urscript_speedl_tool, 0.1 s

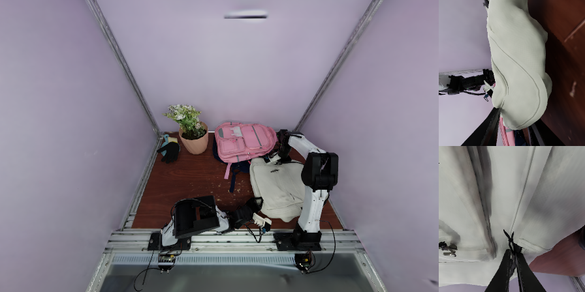R 393 734 469, 13 99 -3, -16 5 99, 7. L 209 725 222, 77 27 58, -23 96 -15, 35. Camera 790, -1 77 64, 100 1 0

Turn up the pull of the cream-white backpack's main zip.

speedl(in_tool([-0.015, 0.001, -0.010, -0.14, 0.86, 0.20]), a=5) # right
rq_move(255) # right
speedl(in_tool([0.000, 0.000, 0.000, 0.00, -0.03, -0.01]), a=5) # left
rq_move(255) # left
